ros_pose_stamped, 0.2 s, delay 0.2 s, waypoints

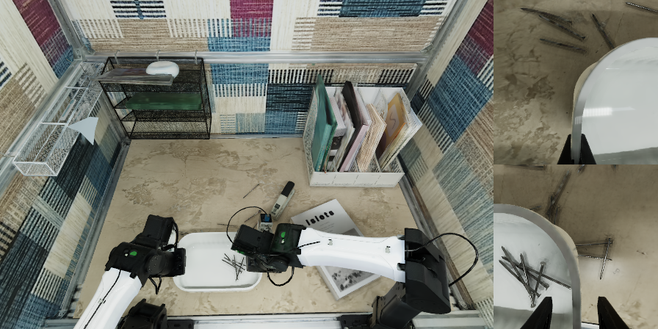R 161 18 105, 26 15 -95, 0 -99 -16, 43. L 158 251 101, 28 -15 -95, -1 -99 15, 4. Camera -112 62 886, 62 -2 -78, -2 -100 0
right_pose: {position: {x: 0.1605, y: 0.0179, z: 0.1049}, orientation: {x: -0.989, y: 0.008, z: -0.129, w: 0.078}}
right_gripper: {position: 0.0433}
left_pose: {position: {x: 0.1577, y: 0.2507, z: 0.1006}, orientation: {x: 0.987, y: 0.007, z: 0.139, w: 0.076}}
left_gripper: {position: 0.0042}

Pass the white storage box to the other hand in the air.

right_pose: {position: {x: 0.1585, y: 0.0201, z: 0.1003}, orientation: {x: -0.991, y: 0.002, z: -0.120, w: 0.067}}
right_gripper: {position: 0.0000}
left_pose: {position: {x: 0.1573, y: 0.2502, z: 0.1001}, orientation: {x: 0.987, y: 0.008, z: 0.142, w: 0.074}}
left_gripper: {position: 0.0000}
